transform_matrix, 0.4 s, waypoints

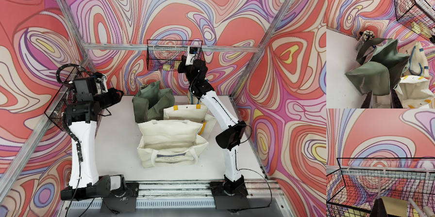R 581 -49 478, 96 23 14, 24 -97 -9, 2. L 340 276 426, 80 -32 -51, -1 -86 52, 21. Camera -119 80 886, 63 -2 -78, -1 -100 1
right matrix: -0.114 0.244 0.963 0.581 -0.119 -0.966 0.230 -0.049 0.986 -0.088 0.139 0.478; gripper: 0.002
left matrix: 0.596 -0.010 0.803 0.340 0.410 -0.856 -0.315 0.276 0.690 0.517 -0.506 0.426; gripper: 0.021

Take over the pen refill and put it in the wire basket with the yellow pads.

right matrix: -0.128 0.233 0.964 0.606 -0.034 -0.973 0.230 -0.075 0.991 -0.003 0.132 0.480; gripper: 0.000
left matrix: 0.595 -0.012 0.804 0.340 0.409 -0.857 -0.315 0.276 0.692 0.516 -0.505 0.426
